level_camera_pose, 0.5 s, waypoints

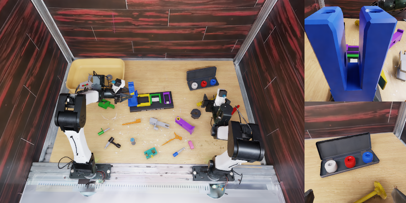R 330 870 517, 4 23 97, 100 8 -6, 95. L -130 868 538, 97 22 11, 12 -3 -99, 34. Camera 981, -1 87 49, 100 1 0
R583718379504523597600508494095 L467717384597522511512497401034

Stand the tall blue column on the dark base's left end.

R583717379 L470717385597522511511499401000
